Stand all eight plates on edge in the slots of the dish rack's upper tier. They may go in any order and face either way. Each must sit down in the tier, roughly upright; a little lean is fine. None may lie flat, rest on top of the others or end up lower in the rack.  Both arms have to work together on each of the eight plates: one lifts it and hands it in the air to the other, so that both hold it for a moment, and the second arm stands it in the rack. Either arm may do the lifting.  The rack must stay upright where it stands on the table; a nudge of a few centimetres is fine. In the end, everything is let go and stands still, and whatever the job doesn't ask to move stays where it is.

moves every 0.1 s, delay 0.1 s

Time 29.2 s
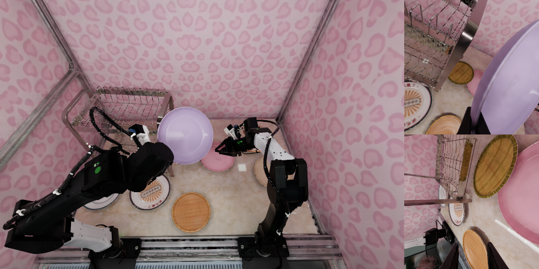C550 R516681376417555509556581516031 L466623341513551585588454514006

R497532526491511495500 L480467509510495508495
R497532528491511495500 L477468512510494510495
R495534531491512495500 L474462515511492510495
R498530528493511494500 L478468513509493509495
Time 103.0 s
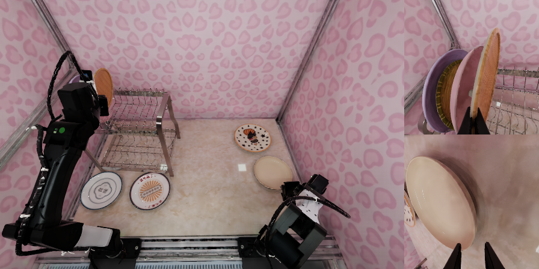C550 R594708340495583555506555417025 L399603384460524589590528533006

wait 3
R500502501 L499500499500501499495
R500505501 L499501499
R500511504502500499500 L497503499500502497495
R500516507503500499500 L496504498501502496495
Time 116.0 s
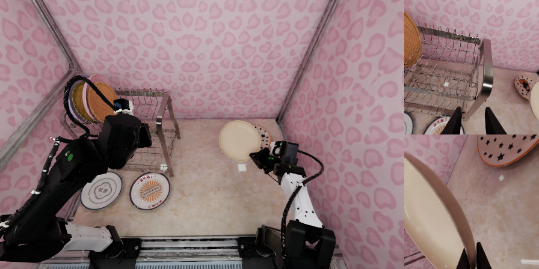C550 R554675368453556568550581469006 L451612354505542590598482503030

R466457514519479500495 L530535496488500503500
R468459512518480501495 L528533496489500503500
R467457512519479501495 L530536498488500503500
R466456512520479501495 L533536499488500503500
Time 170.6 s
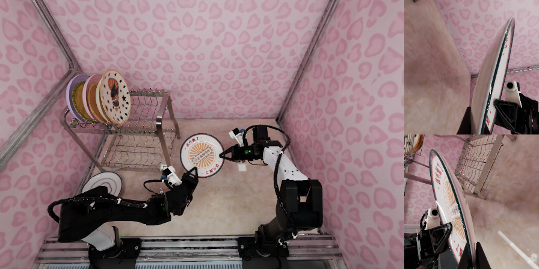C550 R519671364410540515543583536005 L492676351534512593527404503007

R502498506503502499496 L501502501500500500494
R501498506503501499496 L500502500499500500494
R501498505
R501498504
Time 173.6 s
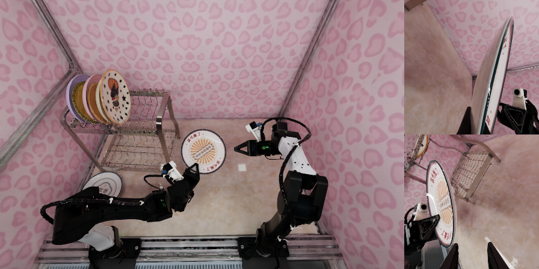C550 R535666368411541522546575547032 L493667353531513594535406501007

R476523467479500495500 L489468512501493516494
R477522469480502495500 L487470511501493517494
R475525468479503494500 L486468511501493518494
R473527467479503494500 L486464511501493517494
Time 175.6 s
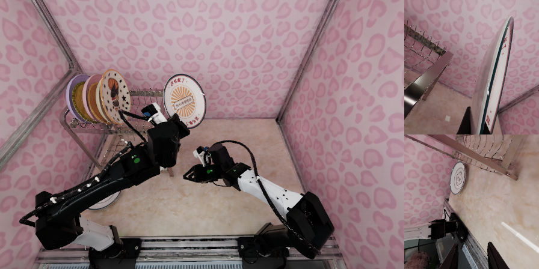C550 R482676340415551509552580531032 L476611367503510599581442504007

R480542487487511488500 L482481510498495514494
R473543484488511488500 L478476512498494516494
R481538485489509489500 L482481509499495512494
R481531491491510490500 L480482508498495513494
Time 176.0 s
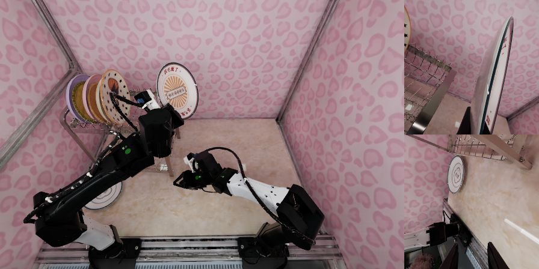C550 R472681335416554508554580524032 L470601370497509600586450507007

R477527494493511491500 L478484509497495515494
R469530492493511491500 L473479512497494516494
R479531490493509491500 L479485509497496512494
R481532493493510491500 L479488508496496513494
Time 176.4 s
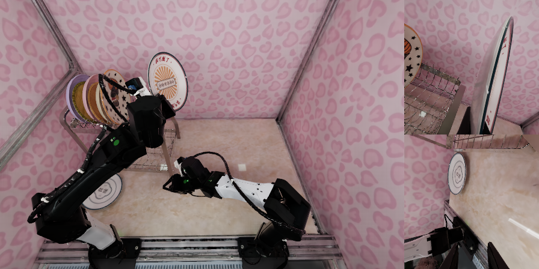C550 R459685331417555508556581519032 L461592373490508599591461513007

R479532495493511491500 L479491509495496515494
R470533494493511491500 L475490512494495516494
R479532492494509491500 L481495510495497513494
R481533495494510490500 L480498508494497513494
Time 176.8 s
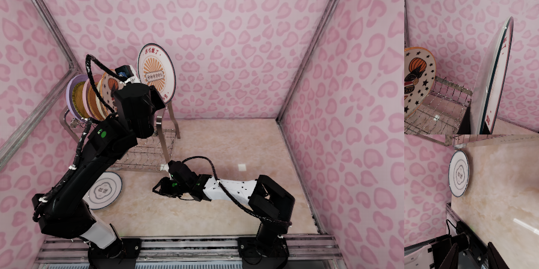C550 R448687330417555509556582515032 L453586375483508598594472519007

R479534498494511491500 L478502509493497514494
R471536497493511491500 L472499511493496515494
R482537495494510490500 L479500509494497511494
R483538497493510490500 L481504508493498511494
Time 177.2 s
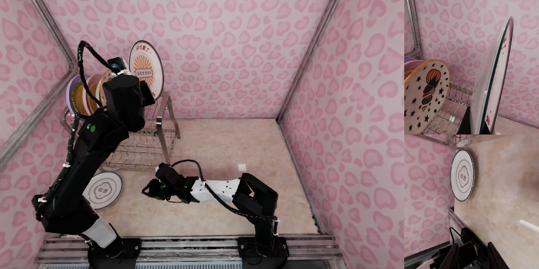C550 R436690329417555511556582510032 L444584377477510597596485525007

R480537500494511491500 L481509509492498511494
R471539501494511491500 L475512512490497513494
R482539498494510490500 L481510510492497510494
R484541499494510490500 L482512509492498510494
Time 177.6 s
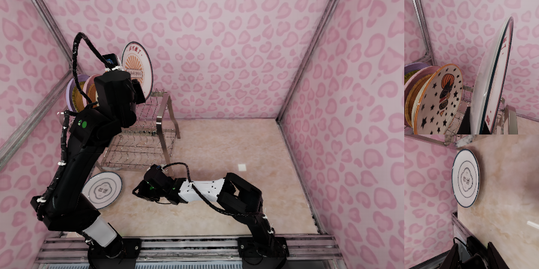C550 R425693330417554513555584504032 L436585379471513595596497530007

R482541503493511490500 L482516508492498510494
R474544506493512491500 L476519510490497511494
R485544502494510490500 L481514506493497508494
R490547502493510489500 L482511503494498506494
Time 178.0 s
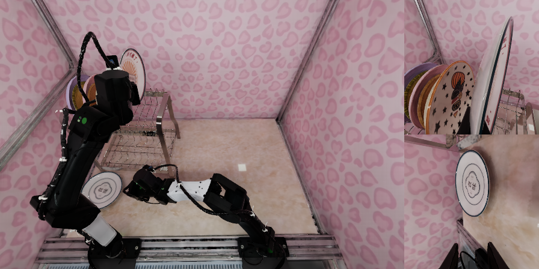C550 R414695332416552516552585499032 L430590382466518592594511533007

R491545504494510489500 L484513503494498506494
R488543506494510490500 L482513503494498506494
R493546503494509488500 L482511501495498505494
R498548500493508487500 L486507499497499503494
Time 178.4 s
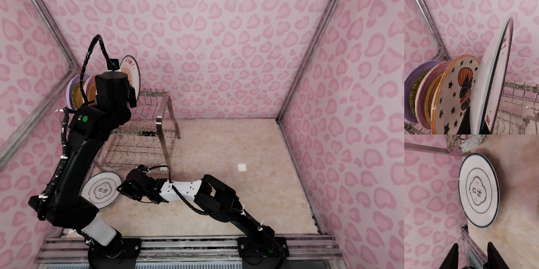C550 R406697336415549518549587494032 L425595385462522590592521534007

R503547497494507486500 L489502498
R506546497494507486500 L491500498500499500494
R508546496495506486500 L492499498501499500494
R507546497495506486500 L492500499501498500494
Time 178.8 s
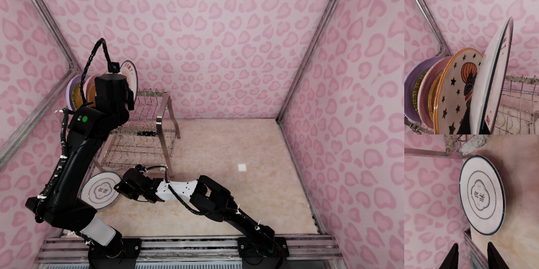C550 R402698338415548519547588491032 L422598385460525588591527533007

R507547497495506486500 L492500499501498500494
R507547497495506486500 L492498500501498499494
R507547497495506486500 L491497499
R509546497495506485500 L492497499502498499494
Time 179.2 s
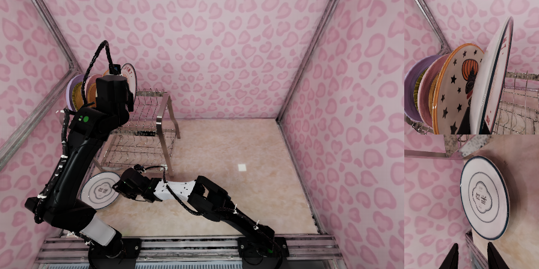C550 R399699339414548519546588490032 L421600385459526587590530533007

R512545496495506485500 L494496499
R514545495495506485500 L496495498503499498494
R515544494496505485500 L496493498504499497494
R515544494496505485500 L496493498504499497494
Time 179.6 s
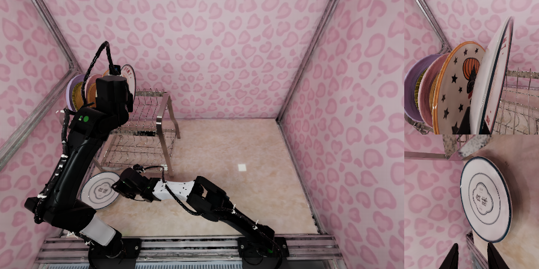C550 R398700339414548520546588489032 L420601385458527587589532533007

R515544494496505485500 L496492498504499497494
R514541494496504486500 L497492498504499497494
R512534494497503489500 L498494499503499498494
R510523496498502492500 L499497499
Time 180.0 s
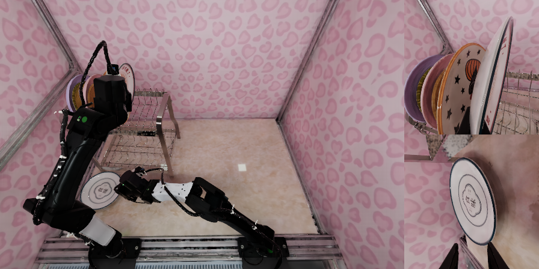C550 R400706338419554521552584486032 L419600385458526587589530534007

R508513498499501495500
R505506500
R502502500
hold
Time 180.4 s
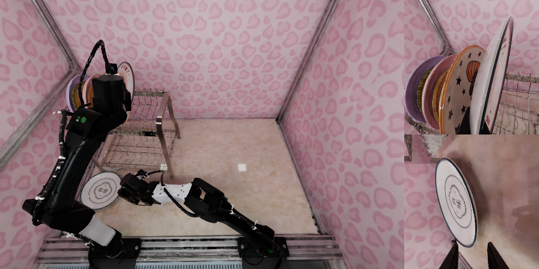C550 R402711337422559522557581484032 L419599385458525587589528535007

R500498500
R500498500
R499497500
R498495501
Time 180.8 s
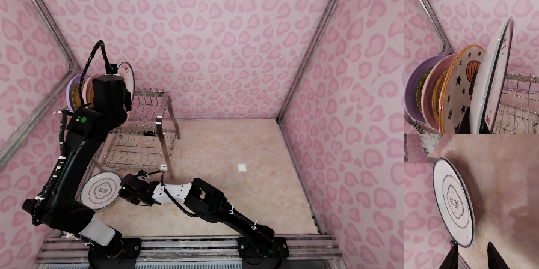C550 R402712337423560522558580483032 L419599385458525587589528535007

R498495501
R498495501
R498495501
R498495501
R497497501500500502500 L499501500
R496499501501500504500 L498502500
R492504501501500506500 L497505500500499499494
R490509500502500508500 L496507500
R487516501501500507500 L497508500
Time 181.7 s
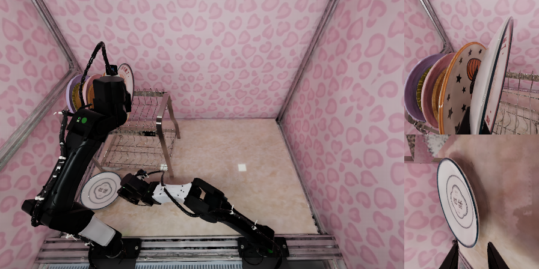C550 R401711338421558522555582484032 L418600385458526587589529535007

R485522501500500505500 L498509501500499498494
R482520501 L500509502
R477509503500500503500 L500510502501500497494
R477498503500500504500 L500512502500501497494
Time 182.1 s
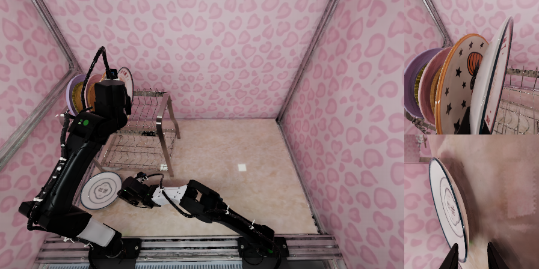C550 R398718339419554523552584485032 L417605384457527586589529536007

R480497502 L499511502501501496494
R488503498 L500510503501501495494
R493510496 L502510503501502494494
R497510495 L503508504501502494494
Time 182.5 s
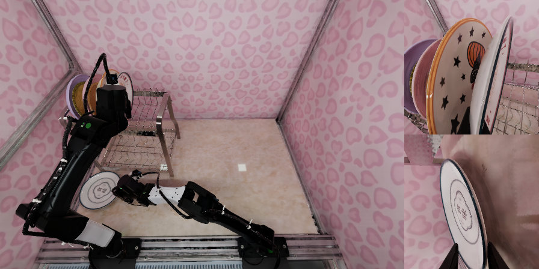C550 R392715341417550524548587486032 L416609384456529585589528537007

R497507495 L503508503500502495494
R498506496 L502509503500502495494
R498506496 L502510503499502495494
R498507495 L502509502499502496494
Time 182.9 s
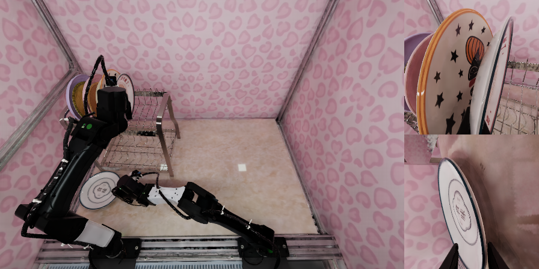C550 R391716341417551524549586486032 L416611385457530585590524537007

R498507495 L501508502499502497494
R498507496 L501508502499502497494
R499505497499500499468 L501506502499502498494
R500502499500500499468 L501504502
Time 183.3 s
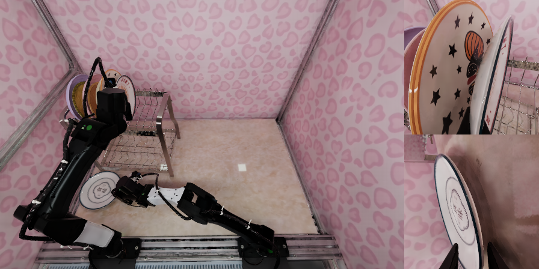C550 R391718340418552523550586485022 L415613385459532585591520536007

R500499501500500500488 L502504502
R499494502 L502503501
R499494501 L502503501
R499494501 L501502501
R499494501 L501502501
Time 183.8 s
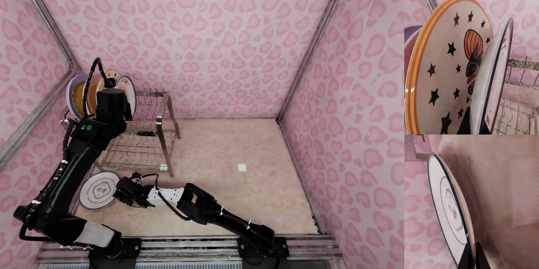C550 R391719339418553522551585485005 L415614385459532585591520536007

R499495501 L501502501
R499495501 L502502501
R499495501 L501501500
R499495501
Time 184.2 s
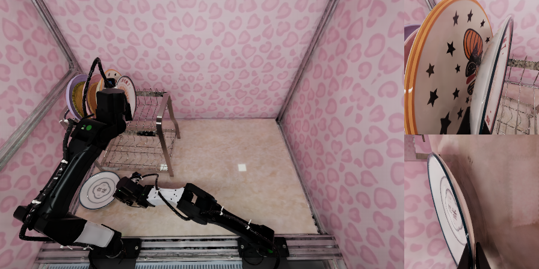C550 R391719339418553522551585485005 L415614385460533586592519535007

R499495501
R499495501
R499495501
R499495501
R499495501
R499495501
R499496501
R499496501
R499489501 L501500500500500500514
R499483501 L501500500500500500510
R500469500 L502499497499500500508
R501454499500500500496 L504498494
R503441494 L507495484
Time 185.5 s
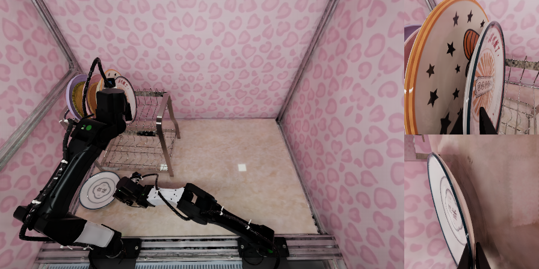C550 R392719339419554522552584484005 L415614385460533586592519535017

R503430489 L510494475
R501433489501500503496 L510496475
R507438485502498503496 L506494471
R516446484502498502496 L502494468498498501500
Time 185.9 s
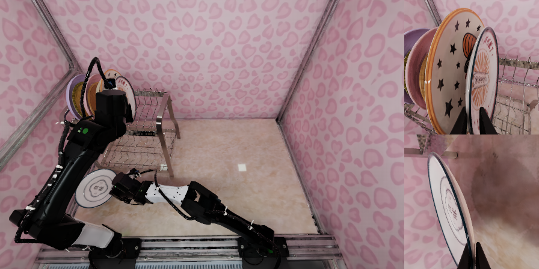C550 R393706337419555521553584484005 L419610380462532587592518534017

R523457484501497499496 L503496467497498501500
R529462484502496499496 L501498471497498501500
R532464484503494500496 L499501477497497500500
R536465482503493500496 L499505481497497500500
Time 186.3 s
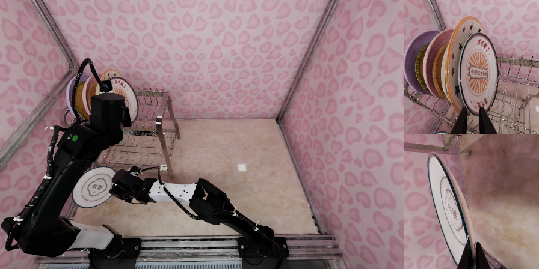C550 R400695333420556520554583486005 L421606371463531588593516534017

R523468487503494502496 L499507487496498501500
R523465490504493504496 L500508490497498500514
R528466492505493504496 L501508492497499500514
R537469490505492503496 L503508492498499499508
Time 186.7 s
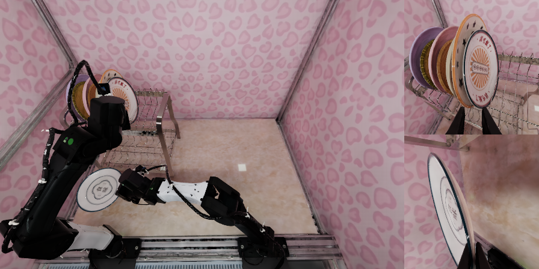C550 R410689329420557517556582490005 L421606368463532587593515534026

R526470493505494504496 L502508493
R526468497505494506496 L503510493497499500500
R529469497506493506496 L504512494497500500500
R538473494506492504496 L505513493497500499500
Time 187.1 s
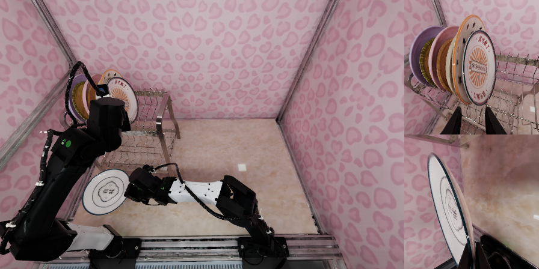C550 R421684326419557514557582495005 L422606366464531588593512534030

R527475496505494504496 L503513495497500500500
R527474496506493505496 L504513494497500499500
R530477496506493505496 L505515494497500499500
R540481495506492503496 L508515494497500499500
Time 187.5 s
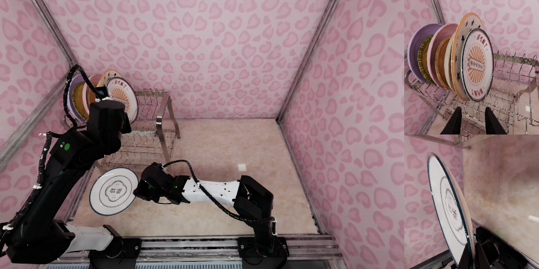C550 R431679325418556513556583501005 L424607364466532589594508533030

R529482497505493503496 L506514495496500500500
R529480498506493504496 L506515495497500499500
R533485497506492503496 L506516493497500498500
R542490496506492502496 L508518492497501498500
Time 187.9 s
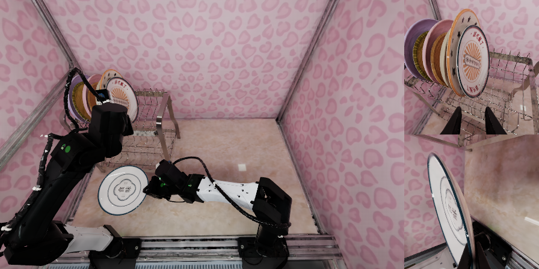C550 R441675325416553512554584506005 L426608363469532589595505532030

R531489498505493502496 L506514493497500498500
R531488498505493502496 L507516493497500498500
R533491498505492502496 L509518492498500496500
R542496497505492501496 L512522489498501495500
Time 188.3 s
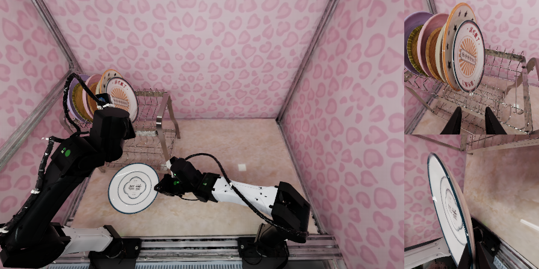C550 R454672327415551512552584513005 L429610361473533590596499529030

R533497498504493500496 L508518492498500497500
R532496498505492501496 L510518491499500495500
R534497498505492501496 L513521490499500493500
R541500498504491500496 L518526487500502490500
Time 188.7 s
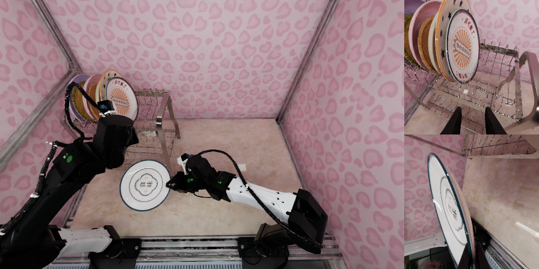C550 R465670329414549513551584519005 L432614357478535591596493527030

R532499498503493500496 L514521491500501492500
R530499499503492500496 L514521491501500490500
R533502499503491500496 L518523490501500488500
R539504499503490500496 L523530487501502487500
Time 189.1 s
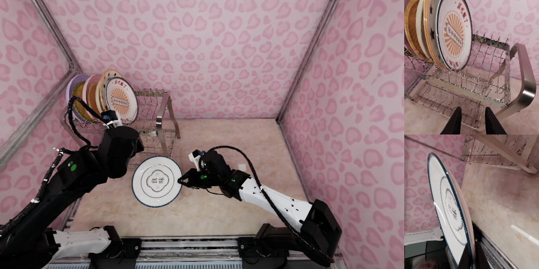C550 R477669333413547514549583525005 L437619353485536592596482523030

R531504498502492500496 L517524491501501490500
R528503497502491501496 L516523492501500489500
R529503499502490501496 L518523491502500487500
R536504502501491501496 L523529489501501486500
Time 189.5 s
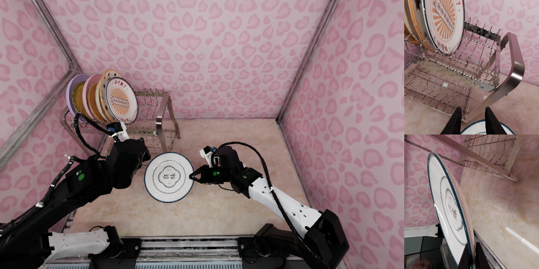C550 R487668337413546516549582529005 L443625350492536593594472519030

R528503500500492501496 L517524492501500490500
R525502498500491502496 L517523493501500489500
R524499501500490503496 L518525493501500487500
R529498507501491504496 L522530490501501486500
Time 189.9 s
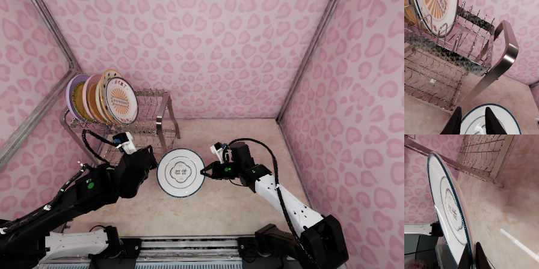C550 R499670343413546518549580533005 L450633346501535593589458515030

R521497506500493503496 L517523493501500489500
R518496507500492504496 L518523494501500488500
R517495510499492505496 L519524494502501487500
R521494517498493506496 L523530492502502486500
